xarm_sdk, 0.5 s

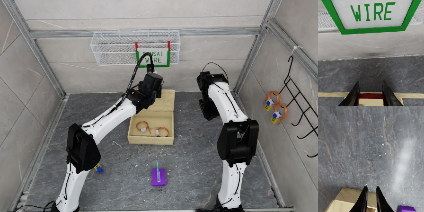R 400 -300 182, 7 -21 -98, -98 -18 -3, 17. L 530 -23 272, 89 -3 -45, -5 -100 -3, 36. Camera -129 -58 885, 65 0 -76, -1 -100 -1
right.set_servo_cartesian([400.1, -299.7, 182.0, -178.2, -12.5, -80.2])
right.set_gripper_position(149)
left.set_servo_cartesian([530.5, -23.3, 271.7, -176.4, -62.9, -6.0])
left.set_gripper_position(323)

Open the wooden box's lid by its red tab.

right.set_servo_cartesian([384.3, -249.7, 188.8, -176.7, 3.2, -83.9])
right.set_gripper_position(144)
left.set_servo_cartesian([556.6, -25.2, 267.6, -177.3, -64.0, -6.2])
left.set_gripper_position(293)
